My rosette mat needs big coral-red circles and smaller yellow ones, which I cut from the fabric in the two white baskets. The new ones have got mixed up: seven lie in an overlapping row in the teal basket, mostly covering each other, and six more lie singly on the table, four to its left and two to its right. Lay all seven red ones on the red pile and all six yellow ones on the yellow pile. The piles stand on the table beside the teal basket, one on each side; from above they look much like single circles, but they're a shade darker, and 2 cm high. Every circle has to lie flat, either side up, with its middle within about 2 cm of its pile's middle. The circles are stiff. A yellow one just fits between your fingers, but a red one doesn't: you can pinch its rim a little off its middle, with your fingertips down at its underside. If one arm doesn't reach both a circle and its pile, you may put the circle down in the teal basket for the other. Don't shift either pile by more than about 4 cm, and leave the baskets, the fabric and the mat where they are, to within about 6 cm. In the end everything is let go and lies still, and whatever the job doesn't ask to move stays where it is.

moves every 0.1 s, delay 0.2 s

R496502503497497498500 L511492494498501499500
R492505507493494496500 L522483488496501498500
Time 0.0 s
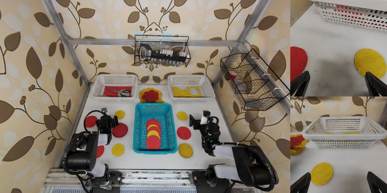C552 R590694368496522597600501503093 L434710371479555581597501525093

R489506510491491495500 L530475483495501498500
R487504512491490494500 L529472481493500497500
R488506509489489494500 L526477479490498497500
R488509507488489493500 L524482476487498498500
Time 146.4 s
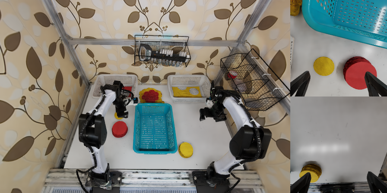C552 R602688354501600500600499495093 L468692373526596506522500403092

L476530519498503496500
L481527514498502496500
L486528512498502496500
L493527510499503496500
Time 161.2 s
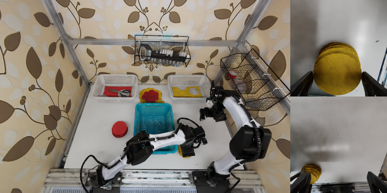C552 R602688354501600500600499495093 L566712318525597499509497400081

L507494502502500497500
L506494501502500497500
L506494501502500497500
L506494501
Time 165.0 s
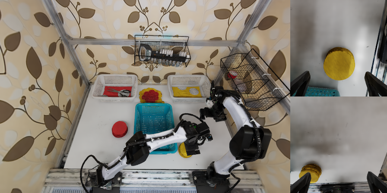C552 R602688354501600500600499495093 L570699319532595502509500400092

L488517494496500508500
L491520495496500508500
L493519496497500506500
L495518497497500505500
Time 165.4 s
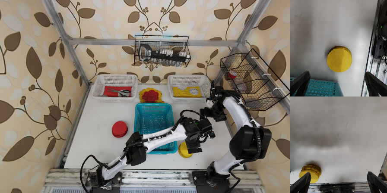C552 R602688354501600500600499495093 L569690319533594503509500400092

L497517498498500504500
L499514498498500503500
L500512499498500503500
L500510499
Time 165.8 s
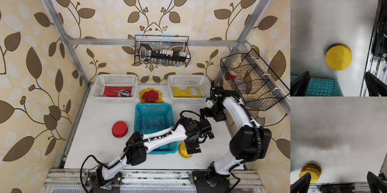C552 R602688354501600500600499495093 L568691318530595502509499400092

L500506499
hold
L502494501
L502494501
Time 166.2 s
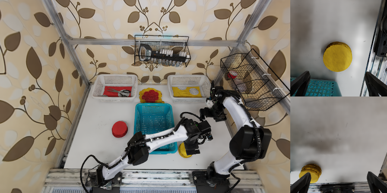C552 R602688354501600500600499495093 L567695318527596500509498400092

L502494501
L501496500
L500498500
hold
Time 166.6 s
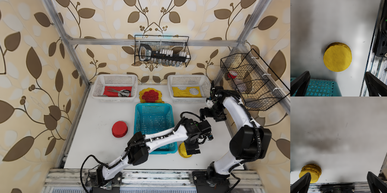C552 R602688354501600500600499495093 L567695318527596500509498400092

hold
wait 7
L500498500
L501497501
L501497500
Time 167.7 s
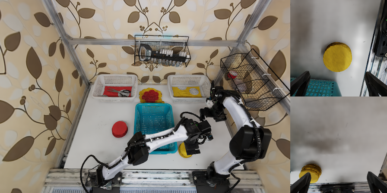C552 R602688354501600500600499495093 L567695318527596500509498400092

L501497500
L500497500
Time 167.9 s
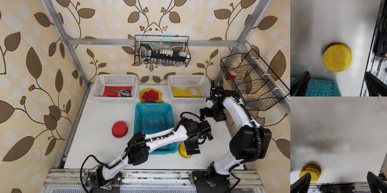C552 R602688354501600500600499495093 L567695318527596500509498400092

done
